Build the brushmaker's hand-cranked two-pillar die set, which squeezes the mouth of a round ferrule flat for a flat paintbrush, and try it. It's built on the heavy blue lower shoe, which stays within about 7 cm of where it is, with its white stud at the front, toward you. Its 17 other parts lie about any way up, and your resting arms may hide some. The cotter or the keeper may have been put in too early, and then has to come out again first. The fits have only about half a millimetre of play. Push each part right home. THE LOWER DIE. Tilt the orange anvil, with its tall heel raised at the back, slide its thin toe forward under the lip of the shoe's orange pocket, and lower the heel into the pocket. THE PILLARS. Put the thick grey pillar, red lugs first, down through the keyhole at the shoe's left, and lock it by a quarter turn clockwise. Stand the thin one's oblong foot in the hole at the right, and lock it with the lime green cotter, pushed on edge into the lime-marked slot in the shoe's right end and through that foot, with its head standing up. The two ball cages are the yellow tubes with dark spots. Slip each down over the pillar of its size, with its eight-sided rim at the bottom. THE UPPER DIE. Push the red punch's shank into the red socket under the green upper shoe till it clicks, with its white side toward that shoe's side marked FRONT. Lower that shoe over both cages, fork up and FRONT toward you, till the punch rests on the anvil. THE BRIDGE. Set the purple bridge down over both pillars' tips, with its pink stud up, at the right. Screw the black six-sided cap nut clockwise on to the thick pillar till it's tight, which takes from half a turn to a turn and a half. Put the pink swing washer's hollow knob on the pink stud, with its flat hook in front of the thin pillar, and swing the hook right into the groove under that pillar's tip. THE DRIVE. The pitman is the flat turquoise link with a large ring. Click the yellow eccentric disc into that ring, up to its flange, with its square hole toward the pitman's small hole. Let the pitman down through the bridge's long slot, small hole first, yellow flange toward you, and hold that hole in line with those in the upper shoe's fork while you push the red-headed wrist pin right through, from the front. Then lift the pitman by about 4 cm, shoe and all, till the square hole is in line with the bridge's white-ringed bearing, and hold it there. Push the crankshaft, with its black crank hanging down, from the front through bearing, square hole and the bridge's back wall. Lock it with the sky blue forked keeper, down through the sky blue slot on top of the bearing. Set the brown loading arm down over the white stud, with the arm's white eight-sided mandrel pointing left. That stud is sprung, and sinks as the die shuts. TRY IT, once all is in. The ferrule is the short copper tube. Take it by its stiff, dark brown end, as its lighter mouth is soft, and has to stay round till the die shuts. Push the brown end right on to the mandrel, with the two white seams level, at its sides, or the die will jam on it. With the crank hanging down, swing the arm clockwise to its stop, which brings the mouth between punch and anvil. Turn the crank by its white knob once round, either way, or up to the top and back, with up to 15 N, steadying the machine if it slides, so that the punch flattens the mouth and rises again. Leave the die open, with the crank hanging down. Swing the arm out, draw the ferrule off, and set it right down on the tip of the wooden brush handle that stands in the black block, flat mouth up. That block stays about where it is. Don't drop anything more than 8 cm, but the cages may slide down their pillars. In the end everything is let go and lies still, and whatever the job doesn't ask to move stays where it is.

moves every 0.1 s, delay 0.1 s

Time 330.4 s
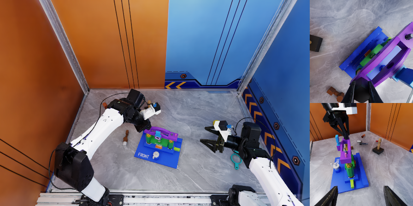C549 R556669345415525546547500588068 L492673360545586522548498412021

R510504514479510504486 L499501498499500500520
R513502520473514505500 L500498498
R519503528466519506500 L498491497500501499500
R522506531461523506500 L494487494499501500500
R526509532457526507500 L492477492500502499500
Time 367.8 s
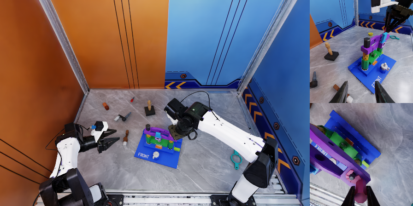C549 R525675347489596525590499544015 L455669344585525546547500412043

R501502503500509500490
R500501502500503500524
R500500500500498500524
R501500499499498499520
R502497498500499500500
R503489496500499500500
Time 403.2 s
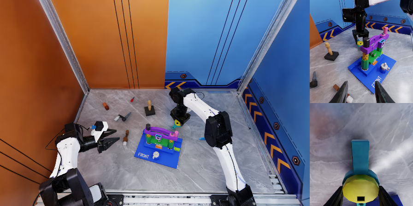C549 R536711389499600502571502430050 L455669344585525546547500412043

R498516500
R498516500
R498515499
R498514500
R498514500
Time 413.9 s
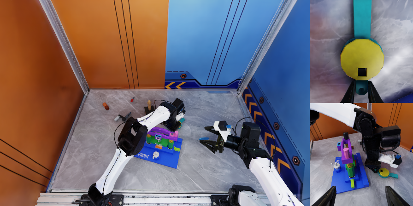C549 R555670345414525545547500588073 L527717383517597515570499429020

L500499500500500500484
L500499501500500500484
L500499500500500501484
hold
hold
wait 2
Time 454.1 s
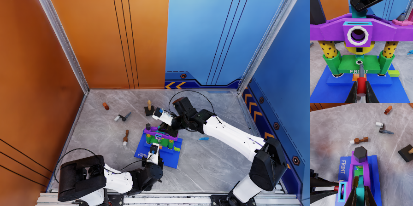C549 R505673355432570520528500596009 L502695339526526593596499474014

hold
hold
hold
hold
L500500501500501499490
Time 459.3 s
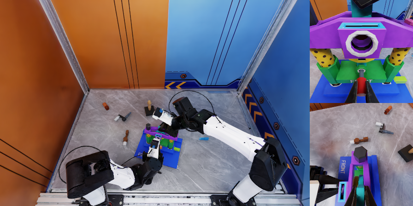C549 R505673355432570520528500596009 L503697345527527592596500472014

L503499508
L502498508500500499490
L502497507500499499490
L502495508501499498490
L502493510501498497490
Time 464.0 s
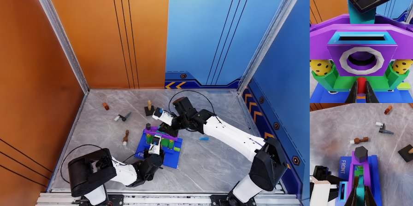C549 R505673355432570520528500596009 L504697349526528592596499473014

L499498500
L499498501
L499498501
L499498501
L499498501
L499498501
L499498501
L499498500
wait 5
L500499502
L501499504
L501496506501500499490
L501494507502499498490
L501492509502499497490
L501490511503498496490
L502488512503498495490
L502486513504497495490
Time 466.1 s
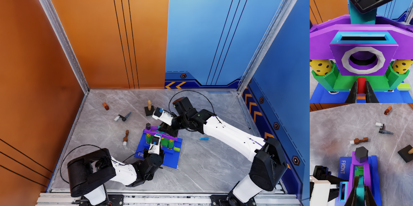C549 R504673355431570520528500596009 L504697349526528592596499473014

L502484515504497494490
L502482517505496493490
L502482516505496493490
L502482516505496493490
L502482516505496493490
L502482516505496493490
L502482516505496493490
L502482516505496493490
L502482516505496493490
L502482516505496493490
L500492508502498497524
L499502500499500501524
L498502501499499501519
L501510496497502503500
L498513490496502505500
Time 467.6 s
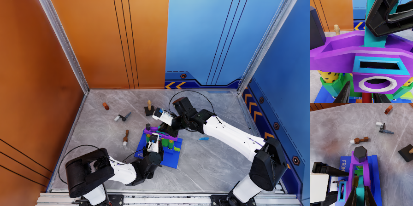C549 R505673354432570520528500596009 L503693351522525594597496478036

L495513483496501505500
L491513473495502507500
L488516466494502509500
L493510469493503512500
L499503475492502513500
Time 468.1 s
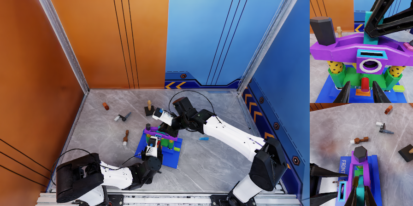C549 R505673354432570520528500596009 L501690345522523595598495478036

L503491481493502513500
L506479484493502512500
L502471485494502511500
L498467485495502511500
L493463485496502511500
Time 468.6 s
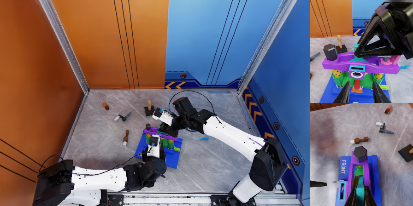C549 R505673354432570520528500596009 L504672338522523595597494478036

L490461486496502510500
L486460488497502509500
L484461490497502508500
L481460492498502507500
L480456494498502506500
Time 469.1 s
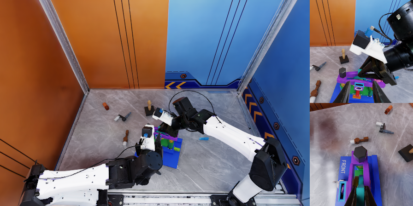C549 R505673354432570520528500596009 L499646335522519596597488480036

L478450497500502504500
L477445500501502502500
L477443505503503503500
L479442509504504504500
L484441513509508509500
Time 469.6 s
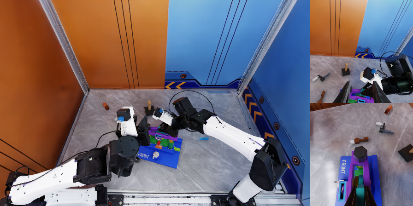C549 R505673354432570520528500596009 L487619334520511597596476483036

L489439515513513514500
L496443520521514524500
L504444523528515531500
L520473537524515541500
L532497549519515548500
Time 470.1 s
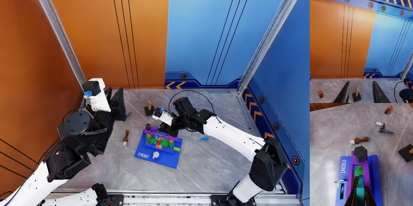C549 R505673354432570520528500596009 L467589343513488598598488485036

L543534562505516548500
L547562571494516545500
L540579569486516538500
L530582563482516531500
L520585556480516525500
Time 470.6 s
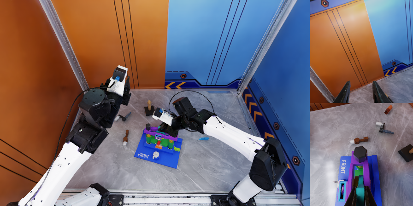C549 R505673354432570520528500596009 L471600368519495598592536484036

L512583549479515520500
L507591544476515516500
L504598541472515513500
L498603534470514510500
L495604527469514507500
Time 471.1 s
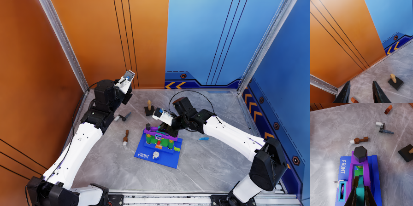C549 R505673355432570520528500596009 L466626388521522595583548471036

L491605519468513503500
L489606513467513500500
L487606505466512496500
L486606499465511493500
L486603491466510489500
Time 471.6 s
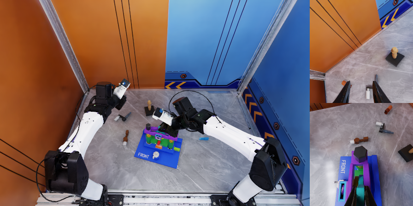C549 R505673355432570520528500596009 L456655398521549585580541456036

L487598485467509487500
L490589479469508485500
L493580476471507484500
L498569475474506484500
L501562474477506484500
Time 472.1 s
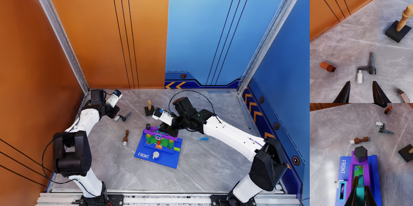C549 R505673355432570520528500596009 L442684398524571566583519448036

L505553475480505485500
L506546476482505486500
L511535480486506488500
L514527482489506489500
L517522484490506490500
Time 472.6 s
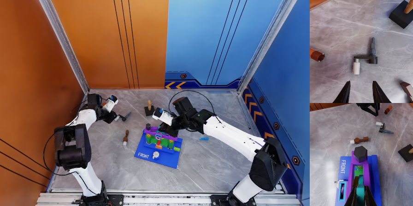C549 R505673355432570520528500596009 L436697395528579555586505449036

L517521484491506490500
L517521484491506490500
L517521484491506490500
L515519486491506491500
L512512489494504493500
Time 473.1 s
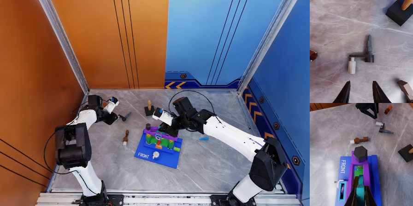C549 R505673355432570520528500596009 L438701393532580551585500447036

L508503494497503495500
L505498498500502497500
L502497501
L500497502
L499497502
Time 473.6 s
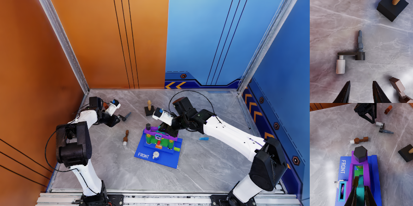C549 R505673355432570520528500596009 L441703390538580546582492444036

L498498502
L498498502
L498498502
L499498502
L499498502
L499498502
L499498502
L499498502
L499498502
L499498502
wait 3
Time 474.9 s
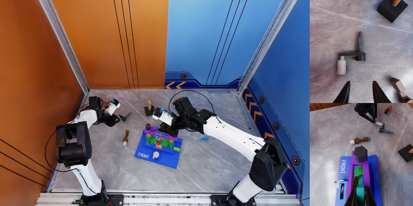C549 R505673355432570520528500596009 L441703391538580546582493444036

hold
L501504505501499500500
L503507510502499500500
L507516516
L511525519
L513528518
L514525516
L511518515
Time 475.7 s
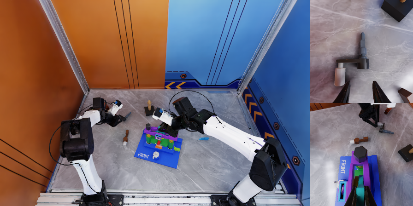C549 R505673355432570520528500596009 L443710395538580546582494443036

L509516514
L508515511500498499500
L508515509
L506510506
L505507504
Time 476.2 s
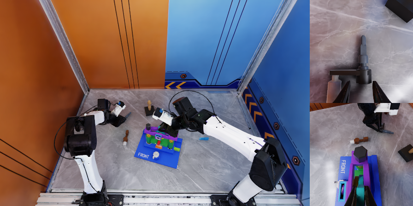C549 R505673355432570520528500596009 L445715398538580547582494444036

L504504503
L503504502
L503505502
L503505501
L503505501
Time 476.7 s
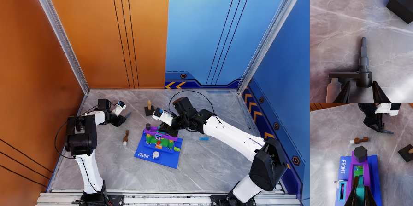C549 R505673355432570520528500596009 L446716399538580547583494444036

L502503500
L501502500
hold
hold
hold
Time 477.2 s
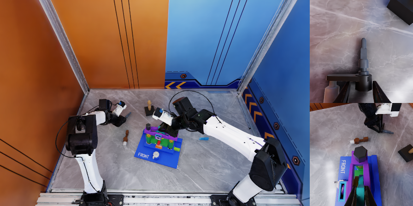C549 R505673355432570520528500596009 L447717399538579547583493445036

hold
L500501499500501500463
L500501499500501500463
L500501499499501500478
L500501499499501500478
L500501499499501500478
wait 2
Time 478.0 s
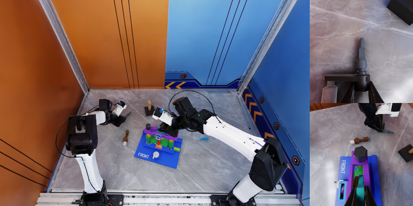C549 R505673355432570520528500596009 L447717400538579547583493445023

hold
hold
L500501498
hold
hold
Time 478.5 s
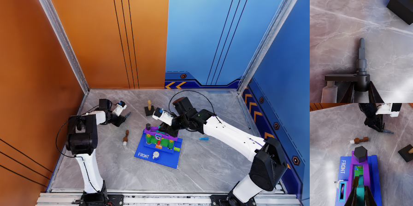C549 R505673355432570520528500596009 L447717400538580547583494444023

L501501498
L501501498
L501501498
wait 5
R501495499499500499492
R502490497497500498492
R502483498497500498492
R502479498497500498492
R501479500498500499492
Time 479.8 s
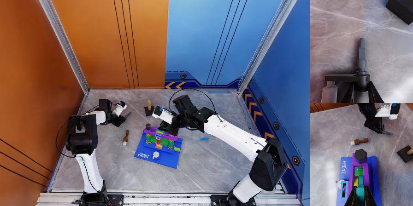C549 R505669355432570520528500596009 L447717399538580547583493444023

R499479501498500500492
R499487501
R499493501
R500498500
hold
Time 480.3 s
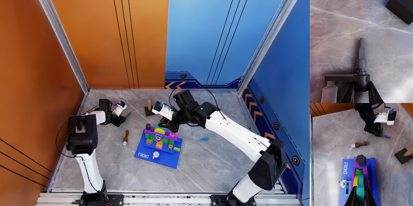C549 R504663355432570520528500596009 L447717399538580547583493444023

hold
L500495497499499500490
L500490494497499500490
L500481493497499500490
L500470493496499500490
L501456494497497499490
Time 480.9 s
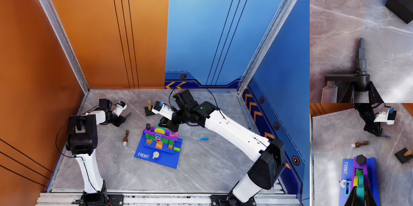C549 R504663355432571519528501596009 L447716398539581544582491444023

L502442499499495498490
L508422501503490496490
L514406502506486494490
L522400493507482491490
L526402486506479488490
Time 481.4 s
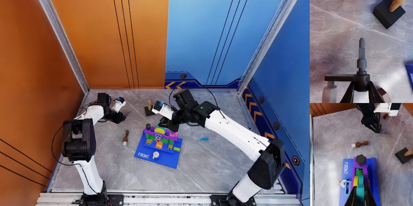C549 R504663355432571519528501596009 L449704393539584538585482450023

L528411476504475484490
L530418469503473481490
L530428460501472478490
L531435454500472475490
L531442450500473472490
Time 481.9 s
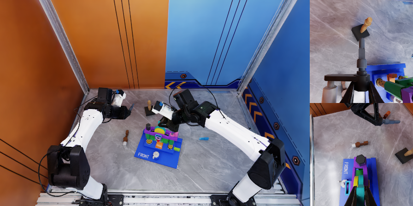C549 R504663355432571519528501596009 L464673378544575549590464474023

L531446448500475470490
L532452446501480468490
L534454447502483466490
L535461446503489464490
L537463447504493462490
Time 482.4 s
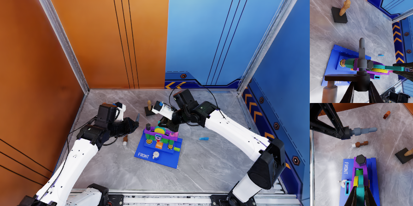C549 R504663355432571519528501596009 L477662353555565552578438495023

L536468448505499460490
L537469450505504459490
L533480460505507460490
L532487467505509462490
L525495483506508469490
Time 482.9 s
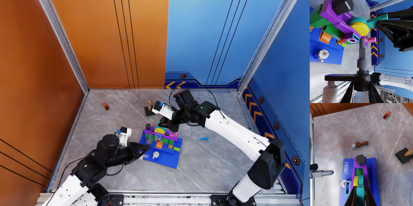C549 R504663355432571519528501596009 L492667324580541543546411498023

L519499494508506475490
L512493505510503480490
L508490510512501483490
L506481515512499487490
L505476518511498490490
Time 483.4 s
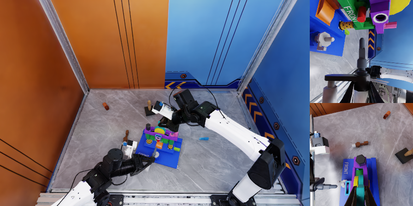C549 R504663355432571519528501596009 L496685320588534534535406503023

L506467516512498490490
L505464513513499490490
L505462510513499489490
L505463509513499490490
L505464509513499490490
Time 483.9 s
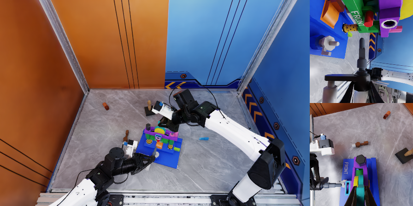C549 R504663355432571519528501596009 L496687322587534534535406505023

L504465509512499490490
L504467508511499491490
L503473507509499493490
L503478505507500495490
L502483504505500496490
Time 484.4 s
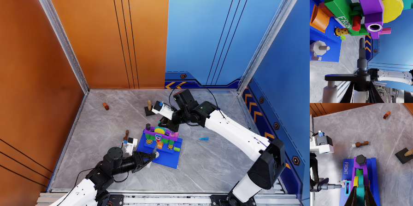C549 R504663355432571519528501596009 L497682323589528537530405499023

L501490502503500497490
L500497500
hold
L500504499
L500505499
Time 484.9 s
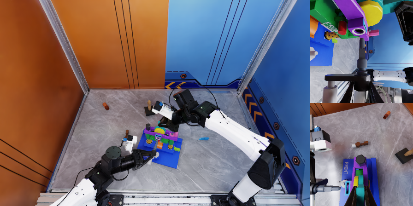C549 R504663355432571519528501596009 L497677324590522538526404494023

L500505499
L500504499
L499504499
L500504499
L500504499
L500504499
L499504500
L499504500
L499503500
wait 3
L500500501501500500490
L501499502502500500490
L501500503
L500500504
L500501505
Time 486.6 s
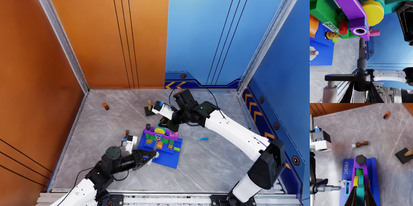C549 R504663355432571519528501596009 L497678324590522538526404495023

L501500504
L502498503
L502497503503501499490
L502497504
L501498504
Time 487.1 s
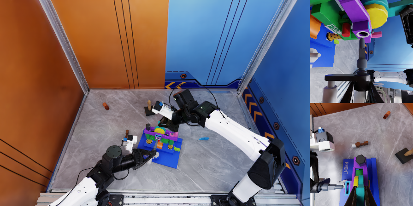C549 R504663355432571519528501596009 L497679326590522538526404495023

L501498503
L501497501
L501497501
L501498500
L501498500
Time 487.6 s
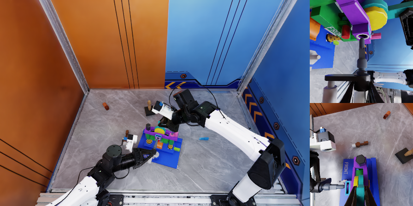C549 R504663355432571519528501596009 L497679327590522538525403495023

hold
hold
hold
hold
hold
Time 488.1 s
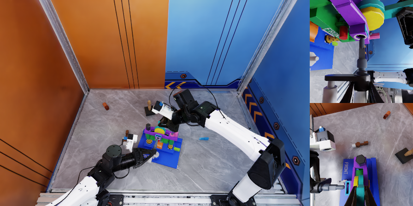C549 R504663355432571519528501596009 L497678327590521538525404493023

L500502500
L501503500
L501503500
hold
hold
hold
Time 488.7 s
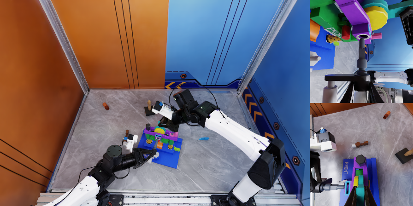C549 R504663355432571519528501596009 L498679327590521538526404493023

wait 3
L499499501499499501490
L500499502499500501490
L500499503
L500499505
L500497505
L501494505
L502492505
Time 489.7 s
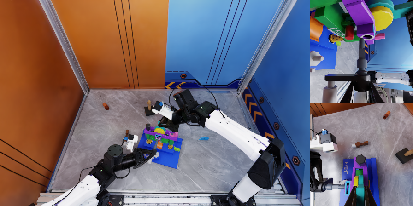C549 R504663355432571519528501596009 L498681327590524538527404495023

L502491506
L501489506
L502486505503500498490
L502485503503501498490
L502486503503501498490
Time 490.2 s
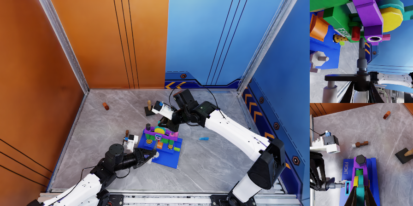C549 R504663355432571519528501596009 L498683328589526538529404498023

L502487503503501498490
L502488502503501498490
L502489502503501498490
L502489502503500498490
L501490501503500498490
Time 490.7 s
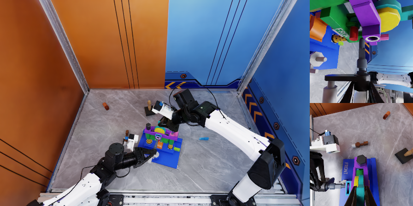C549 R504663355432570519528501596009 L498682328589526537529404498023

L501491501503500498490
L501491501503500498490
L501491501503500498490
L501491501503500498490
L501492501503500498490
L501492501503500498490
L502491504504500498490
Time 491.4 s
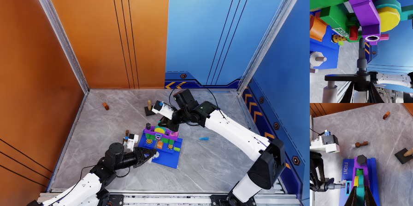C549 R504663355432570519528501596009 L498682328589526537529404498023

L503490507504501497490
L504490507504501497490
L504490509504501497490
L504490511505499498490
L504490513505499498490
L503490515505498498490
